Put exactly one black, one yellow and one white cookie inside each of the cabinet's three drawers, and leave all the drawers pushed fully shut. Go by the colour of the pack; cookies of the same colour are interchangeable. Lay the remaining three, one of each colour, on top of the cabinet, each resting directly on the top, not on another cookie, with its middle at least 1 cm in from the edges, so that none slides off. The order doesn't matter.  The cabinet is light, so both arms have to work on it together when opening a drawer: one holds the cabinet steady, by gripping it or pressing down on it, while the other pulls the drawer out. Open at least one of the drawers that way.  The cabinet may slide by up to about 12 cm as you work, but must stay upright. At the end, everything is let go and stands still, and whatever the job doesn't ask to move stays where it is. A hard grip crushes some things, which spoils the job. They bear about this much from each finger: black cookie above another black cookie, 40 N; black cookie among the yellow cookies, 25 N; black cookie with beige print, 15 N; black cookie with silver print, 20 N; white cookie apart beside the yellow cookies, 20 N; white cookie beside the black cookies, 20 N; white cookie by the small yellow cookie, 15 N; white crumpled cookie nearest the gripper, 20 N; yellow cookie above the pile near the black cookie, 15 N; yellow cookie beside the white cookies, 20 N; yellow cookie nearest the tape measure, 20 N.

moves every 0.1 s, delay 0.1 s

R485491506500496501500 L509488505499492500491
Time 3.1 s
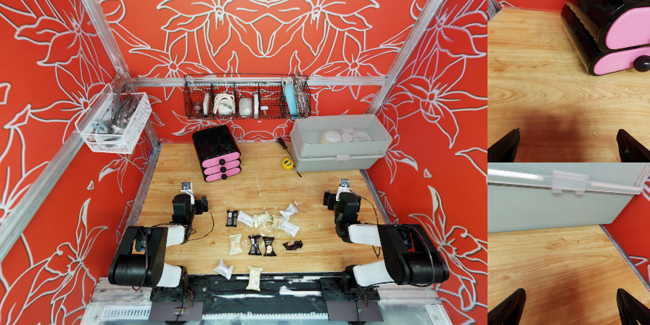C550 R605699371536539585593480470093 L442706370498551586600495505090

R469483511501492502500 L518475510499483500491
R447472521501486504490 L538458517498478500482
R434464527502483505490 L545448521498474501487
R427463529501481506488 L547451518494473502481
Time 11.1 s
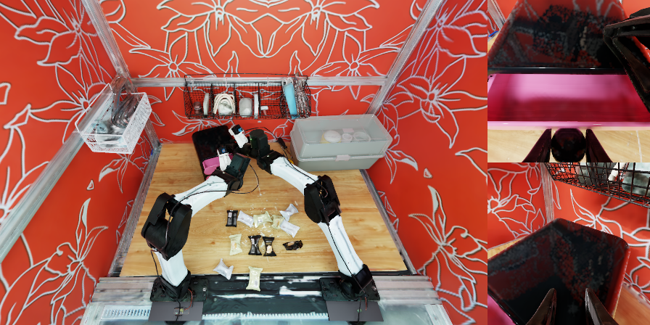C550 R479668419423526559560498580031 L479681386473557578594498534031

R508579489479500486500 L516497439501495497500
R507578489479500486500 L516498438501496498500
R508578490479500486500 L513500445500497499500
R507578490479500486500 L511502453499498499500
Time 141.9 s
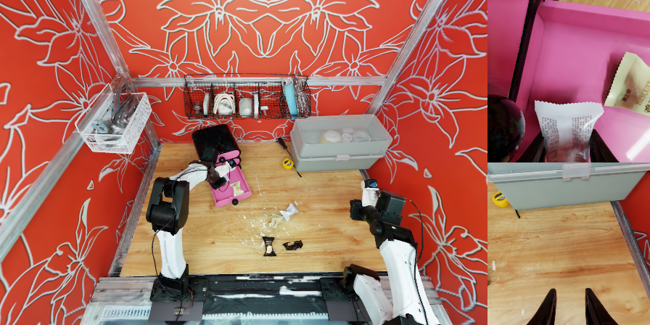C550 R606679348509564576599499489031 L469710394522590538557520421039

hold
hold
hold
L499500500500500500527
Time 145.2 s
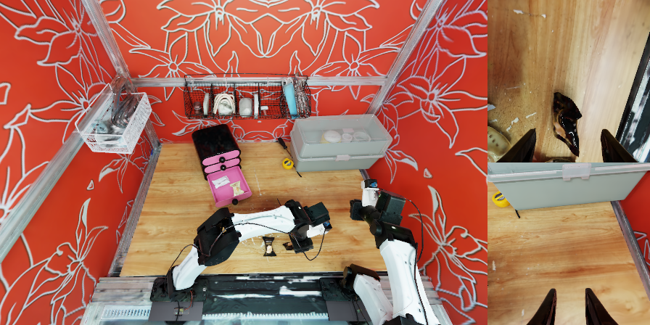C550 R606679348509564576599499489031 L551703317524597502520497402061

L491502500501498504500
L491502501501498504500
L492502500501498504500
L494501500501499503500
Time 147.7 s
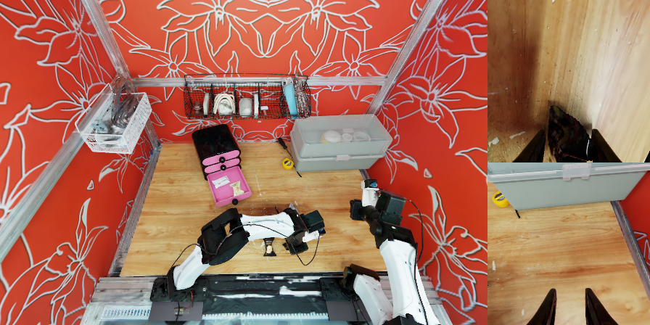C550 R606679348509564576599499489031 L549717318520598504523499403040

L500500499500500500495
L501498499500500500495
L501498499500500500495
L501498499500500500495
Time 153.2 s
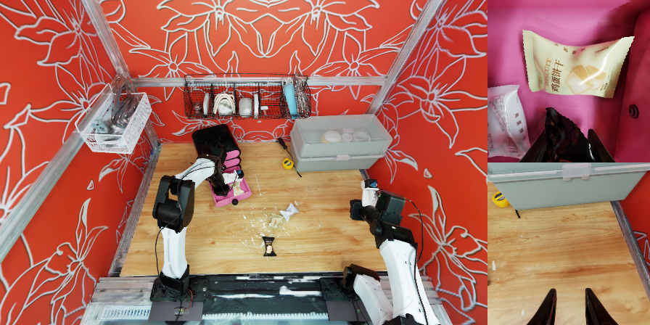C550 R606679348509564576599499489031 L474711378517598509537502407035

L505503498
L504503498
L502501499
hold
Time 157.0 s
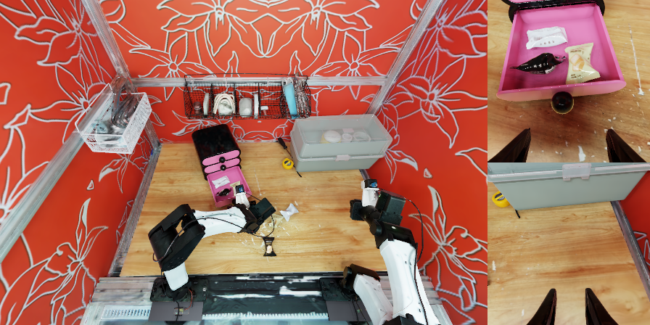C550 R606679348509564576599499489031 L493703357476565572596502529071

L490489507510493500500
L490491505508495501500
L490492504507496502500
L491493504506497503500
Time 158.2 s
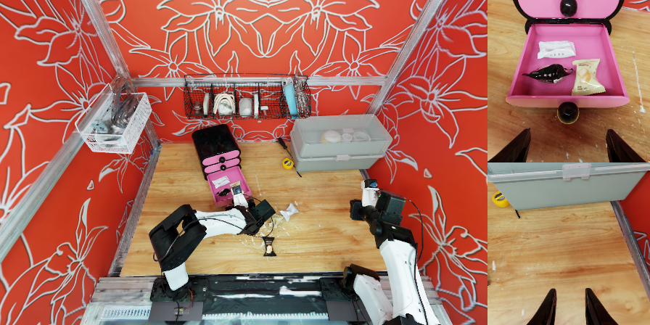C550 R606679348509564576599499489031 L491700359472558577594498535071

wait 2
L505512512502501497500
L508522524504502494500
L504526533504503495500
L501528536502503498500
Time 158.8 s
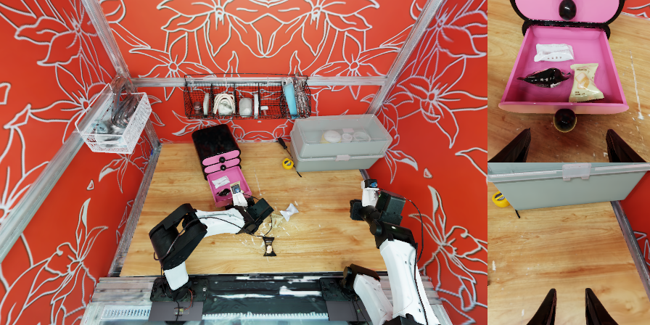C550 R606679348509564576599499489031 L489703364473555579593494536071

L499513545508504500500
L498499555515504500500
L493490560522503502500
L489484563527501504500
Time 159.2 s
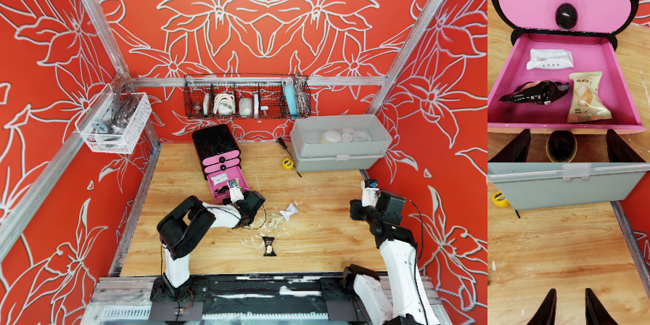C550 R606679348509564576599499489031 L484706380472545585593493535071

L486485560528501507500
L483487557527500509500
L484495548519501509500
L485503542512501508500
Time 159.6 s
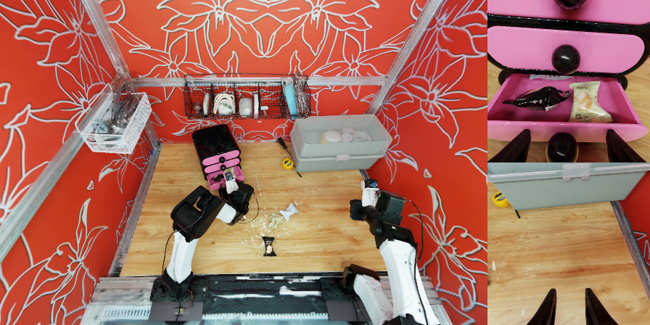C550 R606679348509564576599499489031 L477708394467527590593496535071

L492503536506503505500
L497506533501504502500
L499506528500504500500
L499506526500503499500
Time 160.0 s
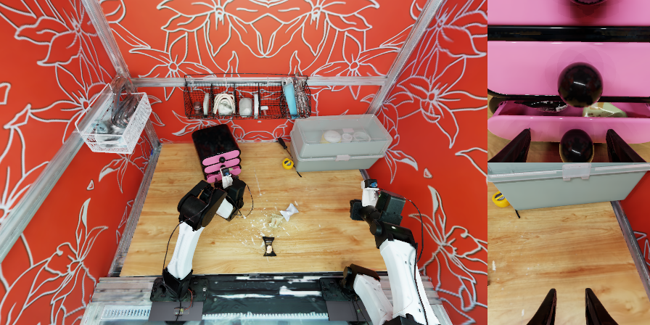C550 R606679348509564576599499489031 L472708403464522591593499537071

L502508519499503499500
L505509512499504500500
L507510508499504500500
L506510507499504499500
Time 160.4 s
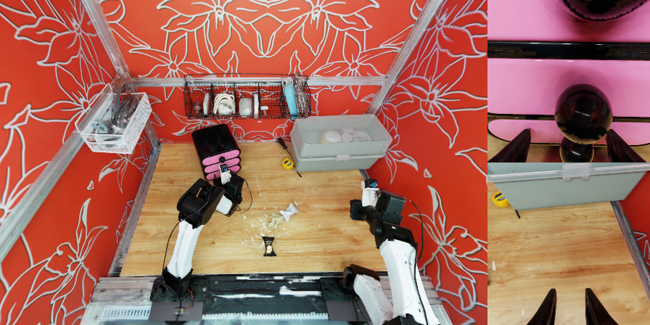C550 R606679348509564576599499489031 L471708406464522591593500537071

L506509507499504499500
L506509507499503499500
L505507506
L503504504
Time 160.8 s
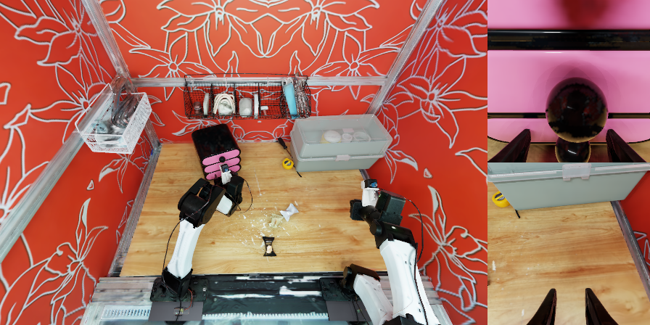C550 R606679348509564576599499489031 L472710407465523591593500536071

L502502502
L501500501
hold
L506492487503500497500
L511483472506498495500
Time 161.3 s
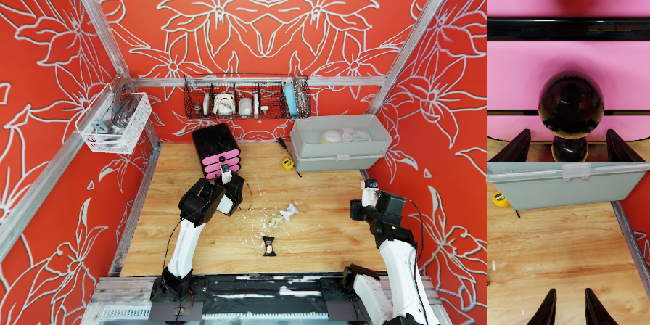C550 R606679348509564576599499489031 L472710408466523591594500535071

L520478453502501493500
L528468440499503490500
L533460434495506488500
L530465431490505488500
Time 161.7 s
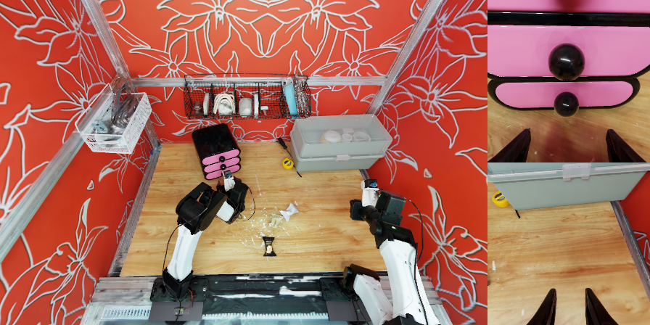C550 R606679348509564576599499489031 L482702391476529593596491527071

L525481423484505491500
L523496415479505495500
L522507408476505499494
L521511406476504502494
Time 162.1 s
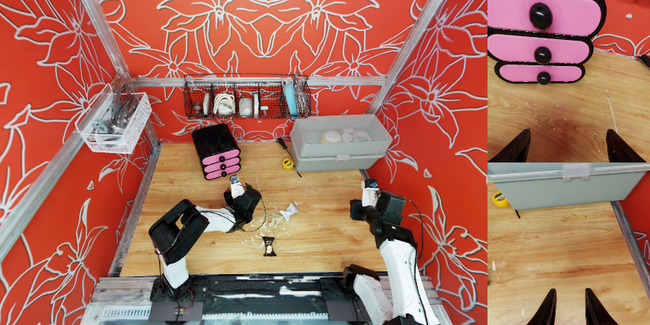C550 R606679348509564576599499489031 L494695371489543590597484519069

L520512408478502503495
L521508411481501503500
L520507412483500504500
L520507414485499505500
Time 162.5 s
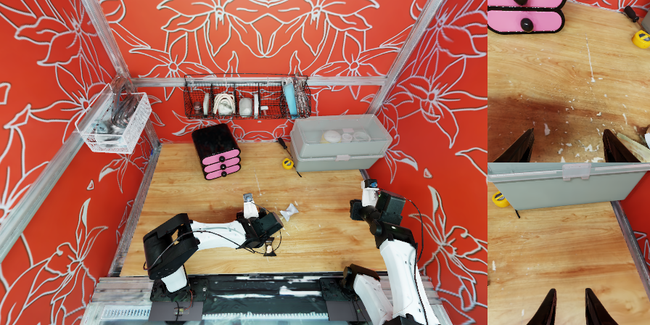C550 R606679348509564576599499489031 L512697339500562579598486512065

L518513417486498508500
L514518419488497511500
L510515434492499512495
L508511449496502512495
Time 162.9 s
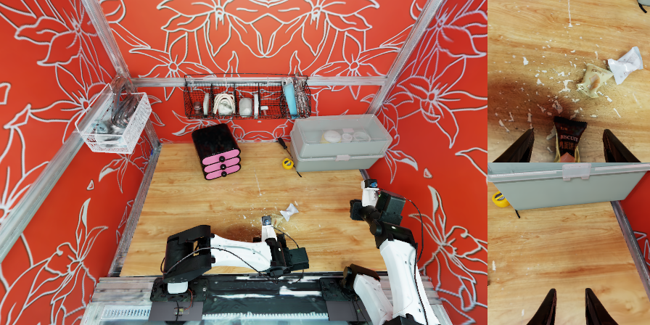C550 R606679348509564576599499489031 L525703314500572569599492508061

L497503473499501510500
L489498489501500508500
L484496498503499507500
L485495499503500506500
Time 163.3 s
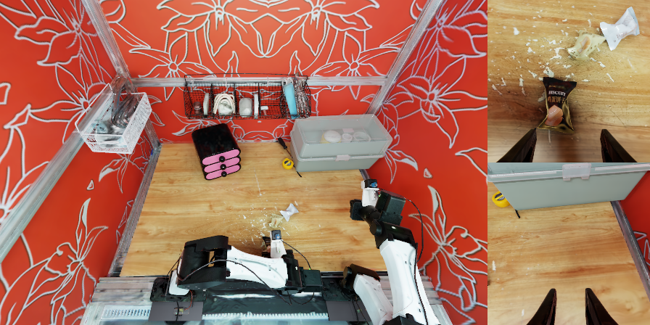C550 R606679348509564576599499489031 L527704310499574568600495508060

L487495499503500506500
L488495499503500505500
L489495500503500505500
L492496501503500503500
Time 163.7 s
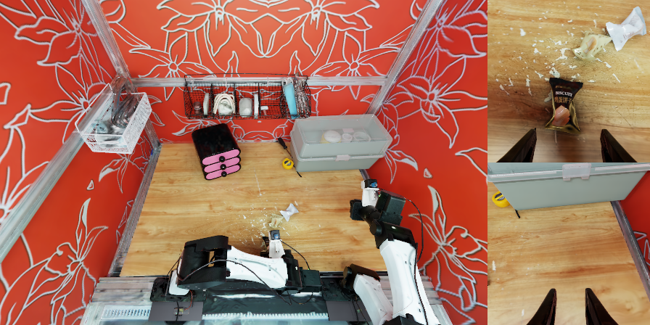C550 R606679348509564576599499489031 L524704310495573568600498509060

L496496501503501502500
L498496501
L499497501
L499498501
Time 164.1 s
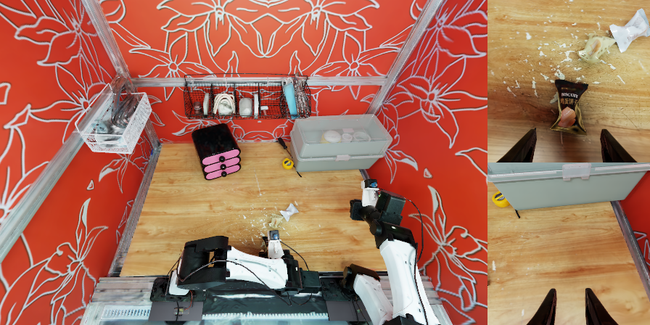C550 R606679348509564576599499489031 L523704310494572569600500509060

hold
hold
hold
L501498499
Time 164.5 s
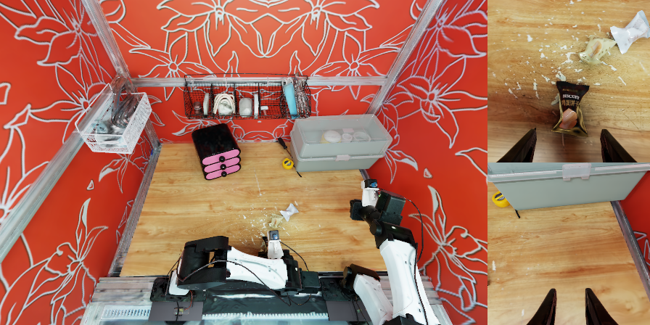C550 R606679348509564576599499489031 L523704310494571570600500509060

L502498499
L502498500
L501499500
hold
hold
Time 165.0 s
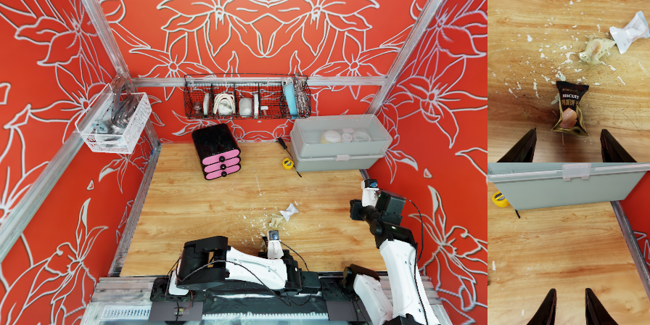C550 R606679348509564576599499489031 L523703310494571570600500508060

hold
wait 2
L513505511501508494500
L525509522502515489500
L519520522501514491500
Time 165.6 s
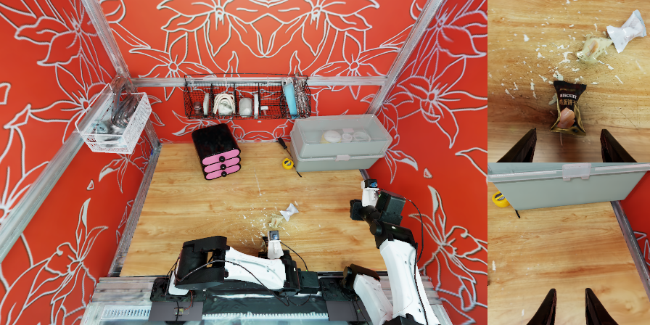C550 R606679348509564576599499489031 L524706312502572570600496501060

L514526522501509494500
L504530512501505500500
L495533504500502505495
L495526502500500505495
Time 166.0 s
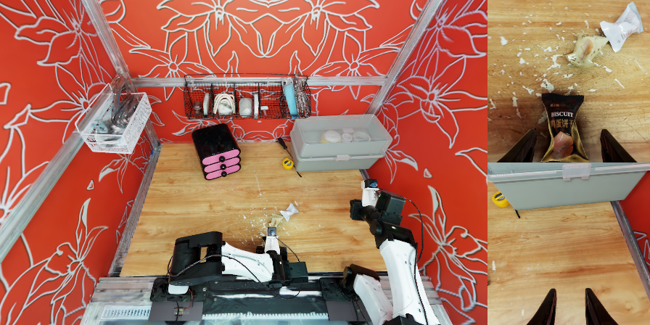C550 R606679348509564576599499489031 L524713316506571570600496495057

L496520502500499504495
L498513502500499502495
L500510502500500502495
L499510502500500502495
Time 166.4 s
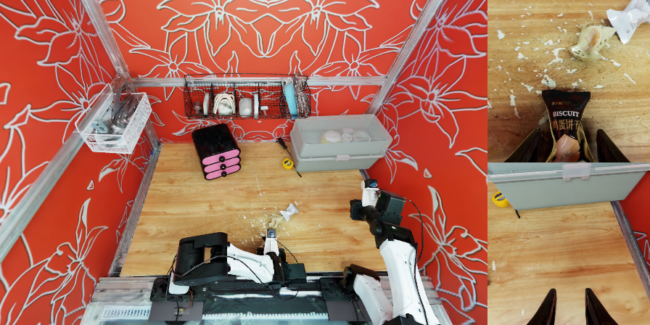C550 R606679348509564576599499489031 L523714316506571570600497495051

L498510502500499502495
L498509502500499502495
L498506502500499502495
L499502502500499501495
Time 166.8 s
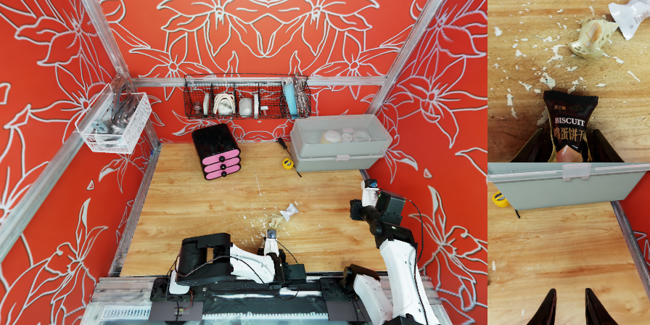C550 R606679348509564576599499489031 L523717316504571570600499495043

L500500501500500500495
L500499501500500500495
L500499500500500500495
L500499500500500500495
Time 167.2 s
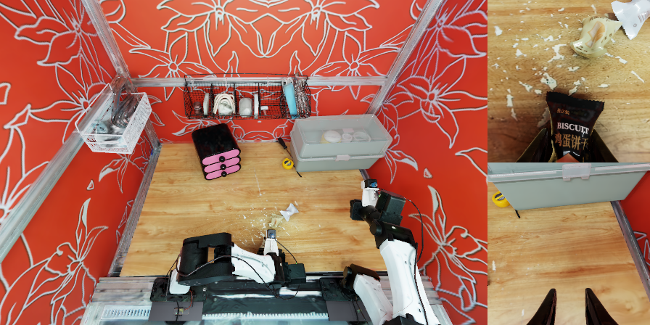C550 R606679348509564576599499489031 L523717316504571570600499496035

L500499500500500500495
L500499500500500500495
L500499500500500500495
L500499500500500500495
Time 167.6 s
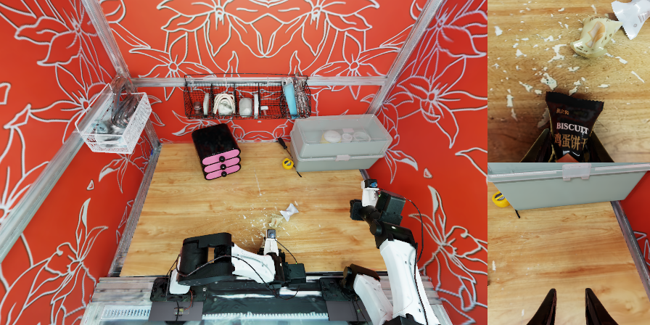C550 R606679348509564576599499489031 L523717316504571570600499496033

L500499500500500500495
L500488500500500500509
L499476500
L500465500
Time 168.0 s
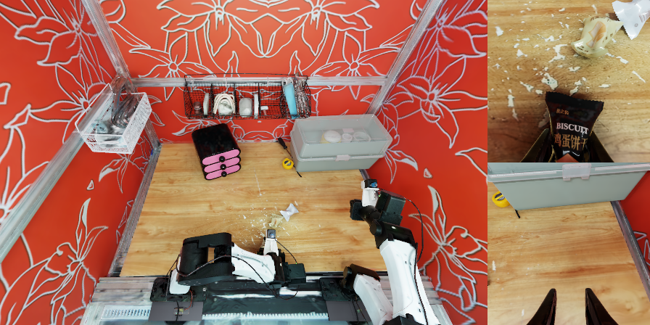C550 R606679348509564576599499489031 L522717316502571570600501496033

L504456500
L505464500500500497500
L502477500
L498489500
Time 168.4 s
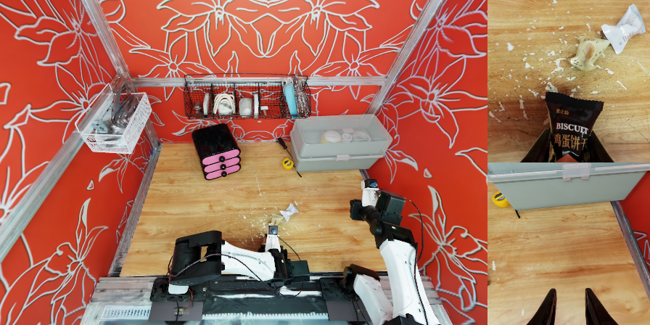C550 R606679348509564576599499489031 L523708316503571570600500496033

L499492500
L502492500
L503493500500500497500
L504495500500500497500
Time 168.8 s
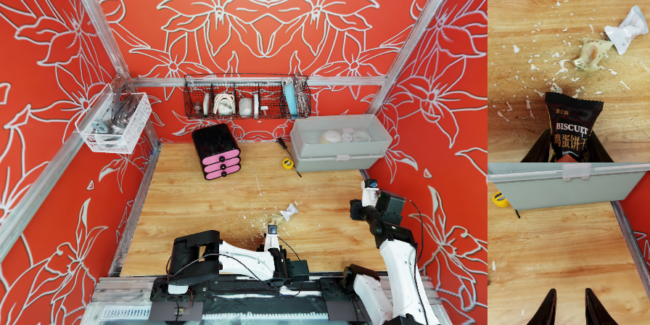C550 R606679348509564576599499489031 L522706316503571570600501496033

L503498500
L503499500
hold
hold
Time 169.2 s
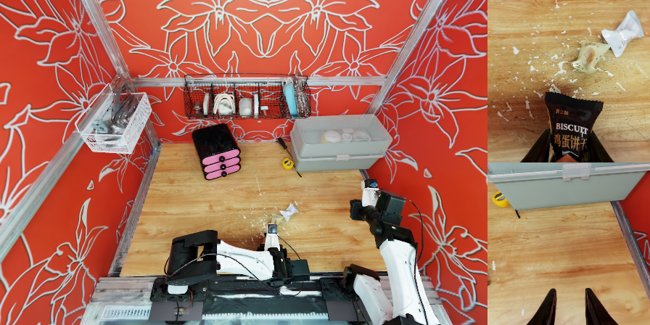C550 R606679348509564576599499489031 L523706316503571570600499496033

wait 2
L495488515
L490474531500500498500
L480462552500498499500
L472459563500497501500
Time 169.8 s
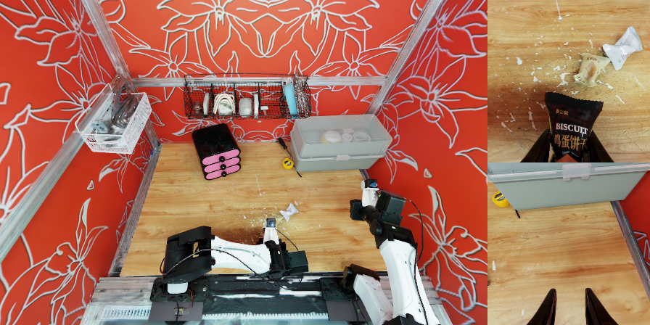C550 R606679348509564576599499489031 L519696329502570572600495501033

L468467567499497504500
L470472567499498506500
L474472568499499505500
L477470569499499503500
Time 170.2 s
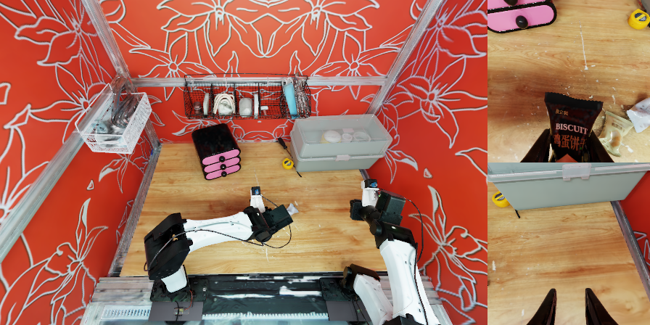C550 R606679348509564576599499489031 L507686351492569572599499511033

L477467571500498502500
L478468572501498501500
L478475573501497503500
L477483574500497504500
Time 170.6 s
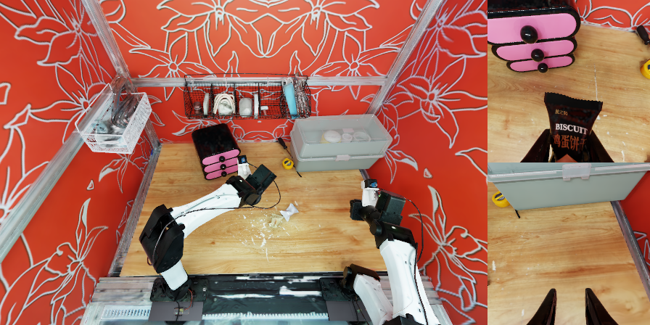C550 R606679348509564576599499489031 L495671376486565575597496522033

L477486575500497504500
L475486575500496504500
L476487573500496504500
L478490572501496503500
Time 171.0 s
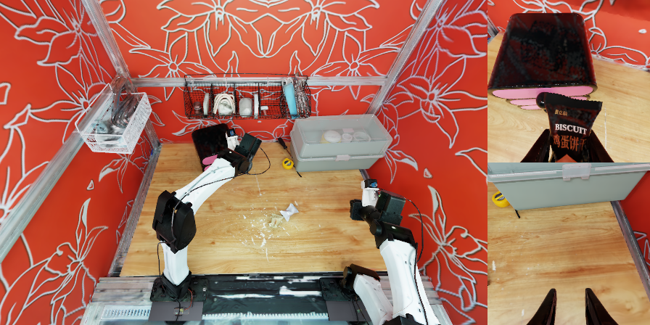C550 R606679348509564576599499489031 L483659406475560576594497534032

L487505558500499502500
L495519547500501500500
L500535530497503501500
L503542523496504500500
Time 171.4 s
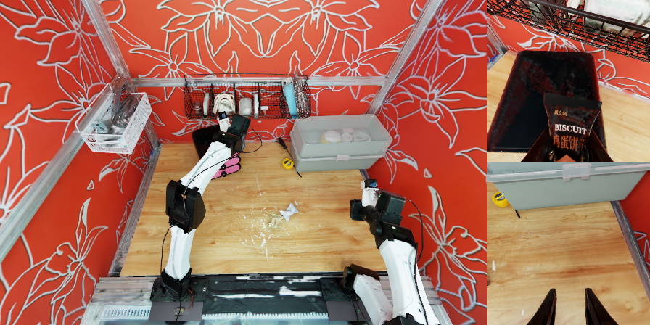C550 R606679348509564576599499489031 L477661419471558576593498537032

L505533516497504499500
L507526512498503499500
L509521509498503499500
L511520508498503499500
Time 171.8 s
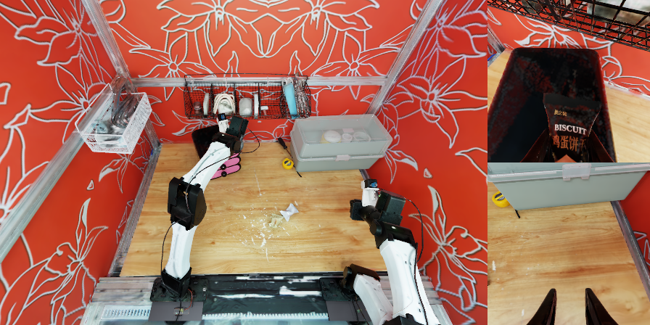C550 R606679348509564576599499489031 L476663420471559575593499537032

L510520507498503499500
L510519507498503499500
L509515506499503499500
L507510503
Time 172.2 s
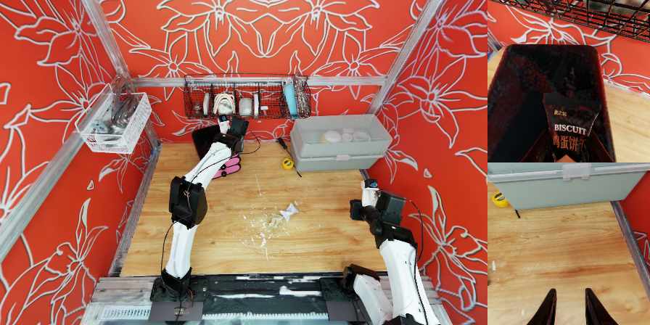C550 R606679348509564576599499489031 L477667422472560575593499536032

L505505501
L502502500
hold
hold
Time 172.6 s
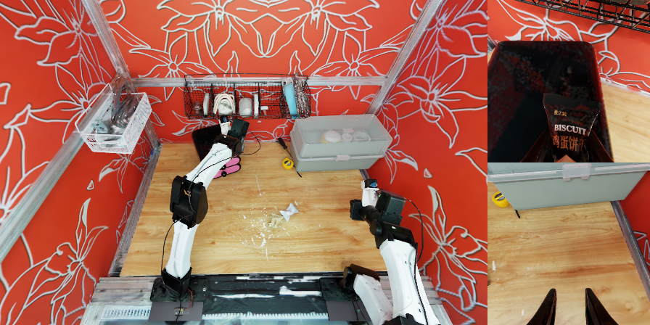C550 R606679348509564576599499489031 L478668422473560575594498535032

hold
hold
hold
hold
L500499499500500500537
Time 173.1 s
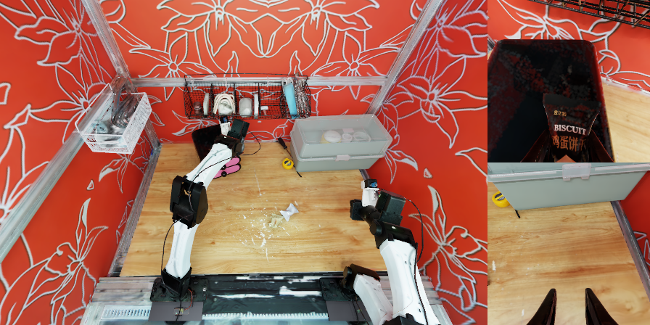C550 R606679348509564576599499489031 L478669422473560575594498535041

L500498499500500500537
L500498499500500500520
L499498500
L499499500
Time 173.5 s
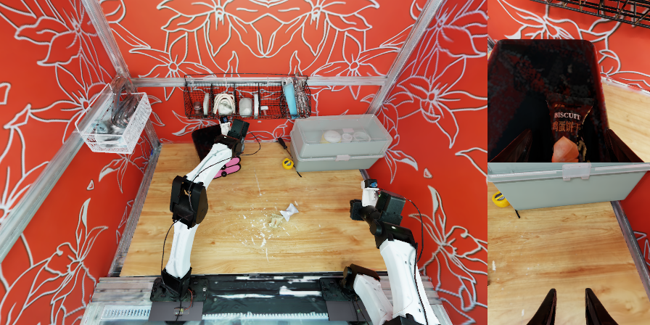C550 R606679348509564576599499489031 L478669422473560575594498535069

hold
L502481493502499499500
L502464487505499498500
L503447484505500497500
L505430482507502497500
L520432473507511496500
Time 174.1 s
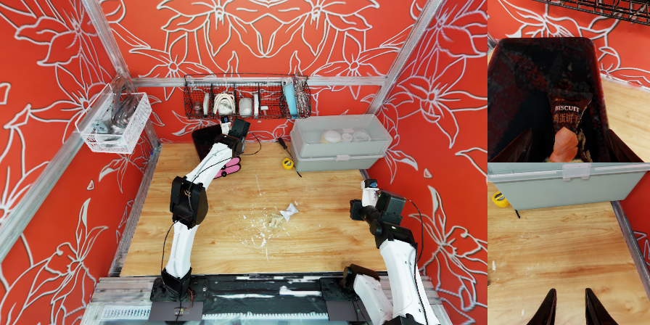C550 R606679348509564576599499489031 L480660420475559576594497533069

L534448462504520497500
L551479450500529499500
L565501448499536500500
L569520448499538500500
